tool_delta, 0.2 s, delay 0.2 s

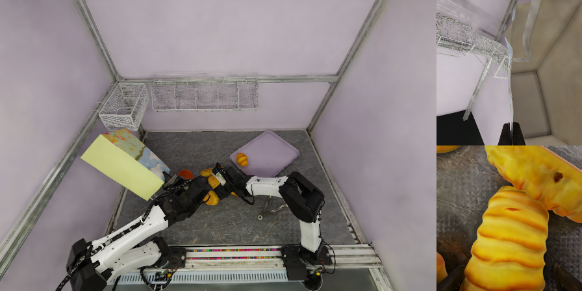R 14 876 436, -43 81 39, 68 0 73, 85. L -211 616 357, -62 8 78, -69 43 -59, 3. Camera 900, 0 77 64, 100 0 0

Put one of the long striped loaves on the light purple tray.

R506501518499502501495 L500500500500500500497
